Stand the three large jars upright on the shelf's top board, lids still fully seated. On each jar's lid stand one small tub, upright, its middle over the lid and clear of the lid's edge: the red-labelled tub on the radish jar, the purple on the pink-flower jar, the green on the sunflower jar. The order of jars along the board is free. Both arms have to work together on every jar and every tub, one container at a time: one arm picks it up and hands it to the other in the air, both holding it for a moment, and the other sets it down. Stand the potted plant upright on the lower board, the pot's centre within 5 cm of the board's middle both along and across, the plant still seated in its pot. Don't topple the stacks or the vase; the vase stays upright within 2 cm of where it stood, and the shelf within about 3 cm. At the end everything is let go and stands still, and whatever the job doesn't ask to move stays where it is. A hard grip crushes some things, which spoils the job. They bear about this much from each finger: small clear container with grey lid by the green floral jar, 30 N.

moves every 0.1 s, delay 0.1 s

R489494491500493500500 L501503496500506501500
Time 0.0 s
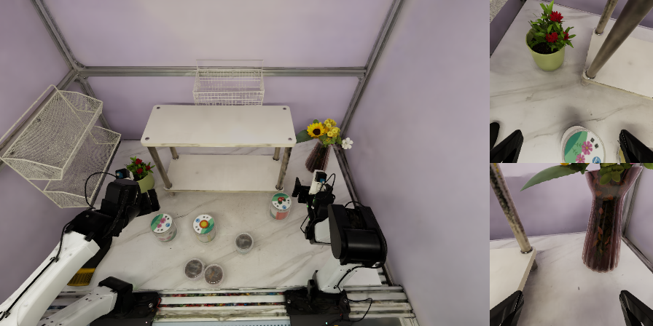C550 R570692384504518598600506495093 L420675349489569571596490525093

R478488482499485500500 L502506492501511501500
R477487482499485500500 L502505491501511501500
R472483480500482499500 L503503491502514501500
R469489478498479498500 L505503492502516502500
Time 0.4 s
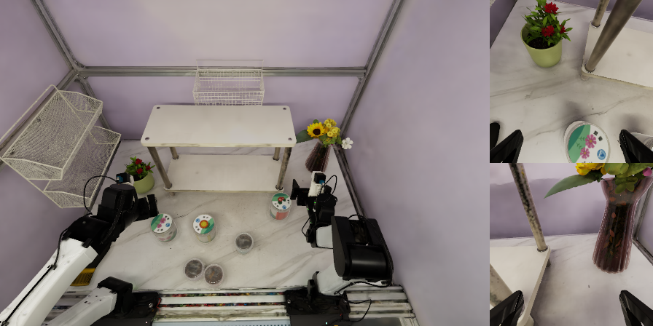C550 R565688380493516598600507506093 L420677347493569572598491518093

R474497479496482498500 L504504494501514502500
R472494477496481498500 L506505493502515502500
R469494475495479498500 L507504493502517502500
R474497478495482498500 L505504493502514501500
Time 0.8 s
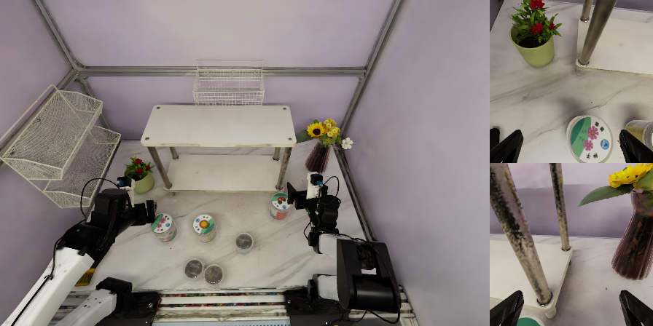C550 R557683374476516596597506523093 L420679344501569572600493506093

R471496476496480498500 L506503493502515501500
R469498474494478498500 L507504492502517501500
R474498478495482498500 L507504493502514501500
R471491478497480498500 L507505492502515501500
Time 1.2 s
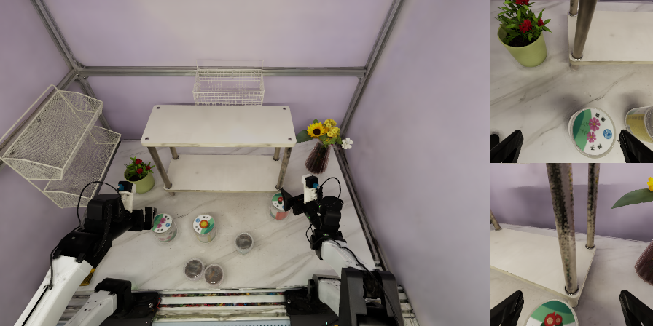C550 R548680366457519588590505543093 L420681341510568572600494493093

R468488478497478498500 L508506491502517501500
R474488483498482498500 L506505492501513501500
R470483481499479498500 L508506491501515501500
R465484478499476498500 L509506490502516501500
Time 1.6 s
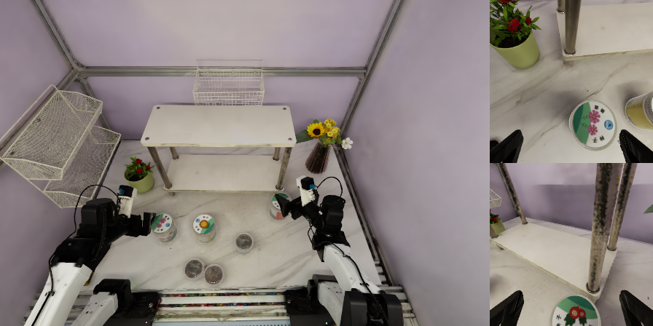C550 R542677361444521580583505556093 L421682339517567572598496481093

R459481475499472498500 L507510488502517501500
R457478473500471498500 L508511487502518501500
R457477474500471498500 L510511487501519501500
R458478474500471498500 L511510487502519500500
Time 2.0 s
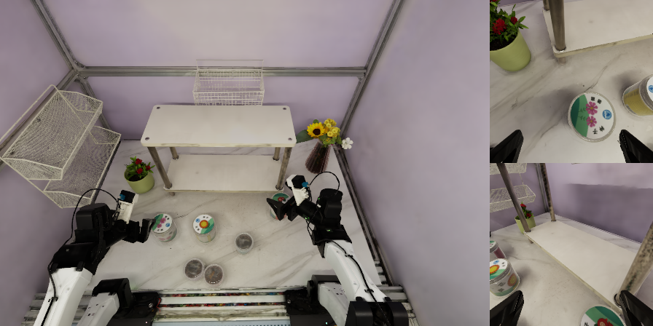C550 R532672356428522565568505573093 L421685337523567571596497471093

R459479476499471498500 L511513488502518500500
R460481477499471498500 L510516488502517500500
R460481477499471498500 L510517489502516500500
R461480477500471498500 L509517490503515499500
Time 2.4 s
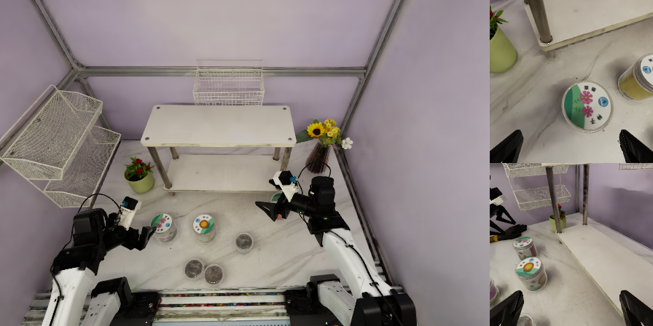C550 R519665351413524543546504589093 L422690334532567567591499458093

R473486482500479498500 L509510493503512499500
R477487482500480499500 L509508495503510499500
R479489482499482499500 L508505496503509499500
R477487483499481499500 L506507497503508498500
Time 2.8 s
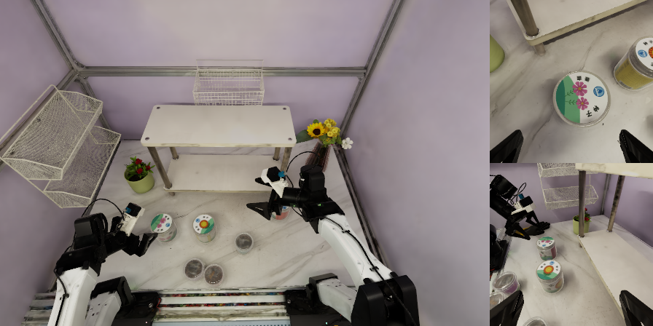C550 R511661347407526524526503597093 L423695332537567564587500450093

R483489486500485500500 L505504498502506498500
R487490487500487500500 L505502499502505498500
R488492487500488500500 L505500499502505498500
R487490488500489500500 L505500499502504498500
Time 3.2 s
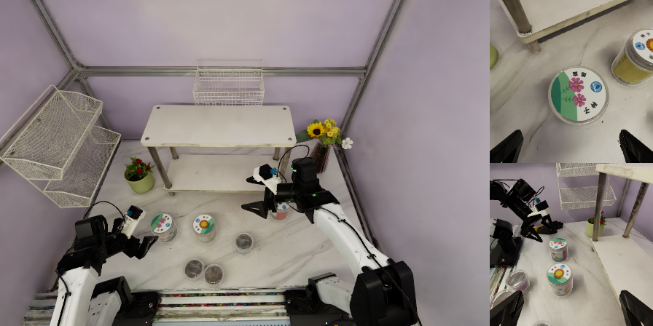C550 R506658345405527512514503599093 L423697331539567563585500447093

R488490488500489501500 L505501499502503498500
R490491489499490501500 L505501499501503498500
R491491489499491501500 L504501499501503498500
R491491489499491501500 L504499500502503498500
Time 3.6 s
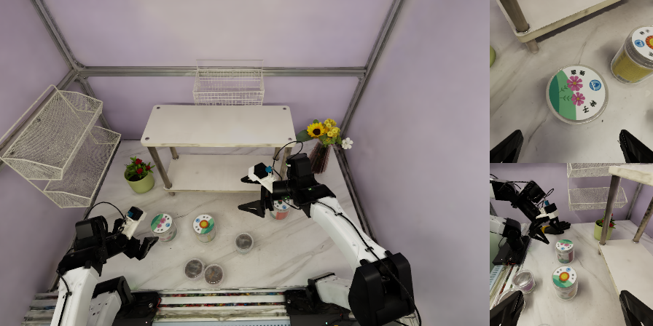C550 R502657344404528505506502600093 L423698331540567563584501446093

R491491489500491501500 L504500500502503497500
R493492491500493501500 L504500500501503497500
R496494492499494501500 L504499500501502497500
R498494492499496501500 L504499500501502498500
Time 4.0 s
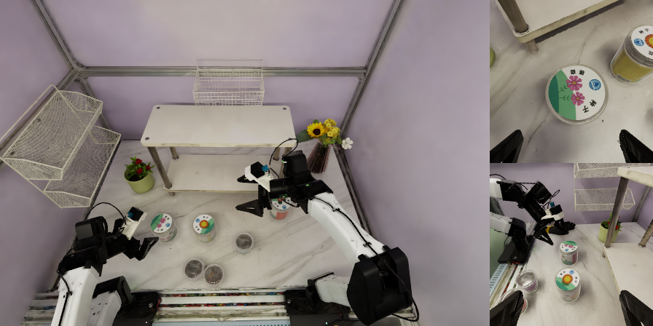C550 R500656343404528501501502600093 L424698331540567563584501445093

R498494493499496502500 L504498500502502498500
R498494494499496502500 L504498500501502498500
R498494494500496502500 L503498500
R498494495500497501500
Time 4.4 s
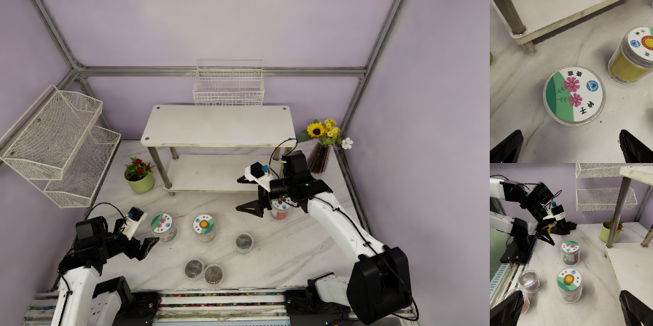C550 R500655342404528499500503600093 L424698331542566563583500444093

R499496496
R499499497
hold
hold
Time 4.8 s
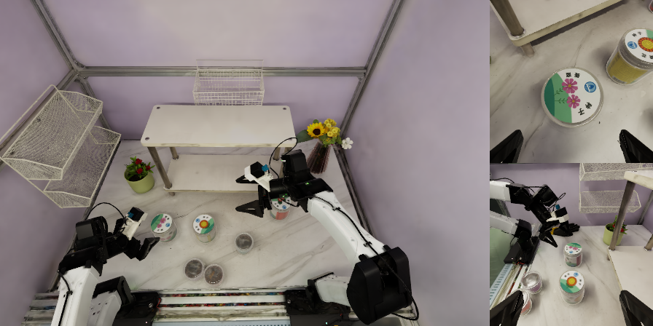C550 R500654341404527497498503600093 L425698331543565563582500443092

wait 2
L504511509500499501500
L508520516500498502500
L509525519500497503500
L505522521500494503500
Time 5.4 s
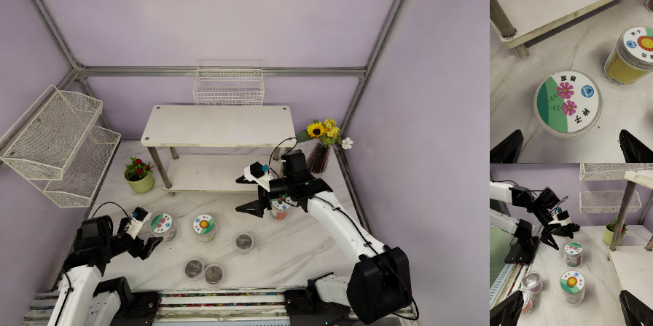C550 R500654341404527497498503600093 L428701332546566560580499440092

L500513524503492503500
L499509523504493502500
L498505518504494502500
L499504515504495501500
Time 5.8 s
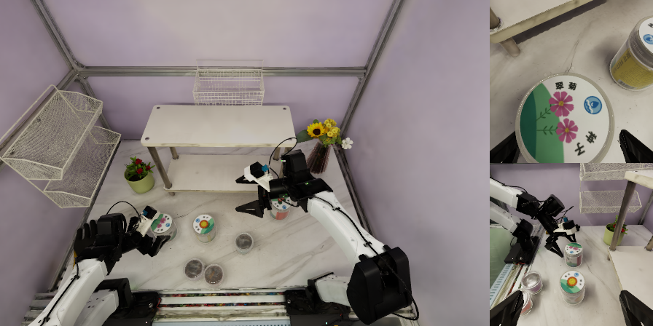C550 R500654341404527497497503600093 L431708337544567560581499442092

L500503512503496501500
L501505510502496501500
L501505509502497501500
L500504507501497501500
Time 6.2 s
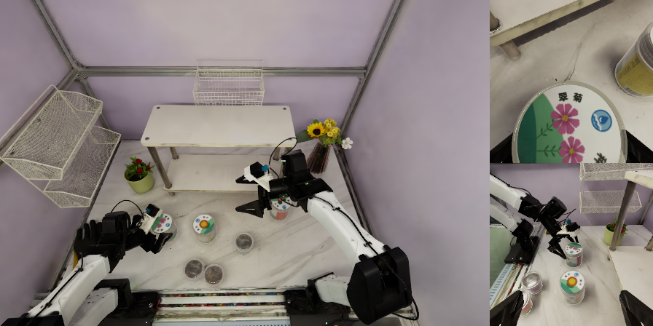C550 R500654341404527497497503600093 L432709339544566561582499442092

L500504507501497500500
L501505507
L501505506
L500504504
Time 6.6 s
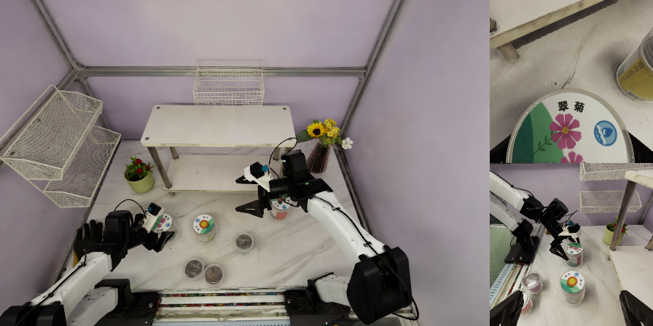C550 R500654341404527497497503600093 L433710341544566561582498442092

L498502503501497501500
L497502502
L497503500
L497503500
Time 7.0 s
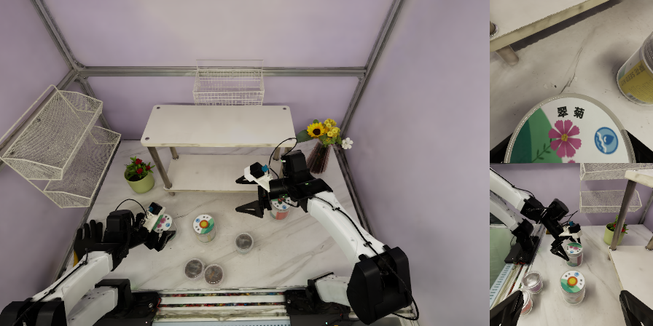C550 R500654341404527497497503600093 L433710342544565562582499442092

L498503500
hold
hold
hold
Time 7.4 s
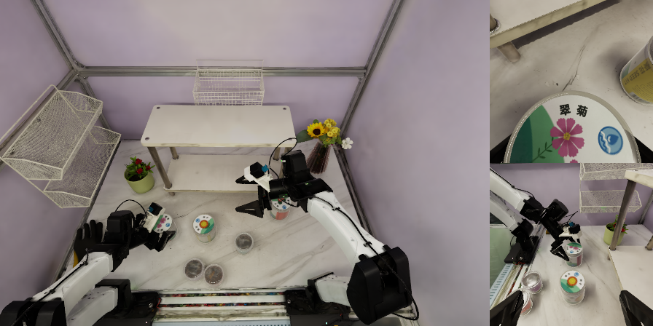C550 R500654341404527497498503600093 L433711342543566562583499444092

hold
hold
hold
L500500499500501500495
L500500499500501500495
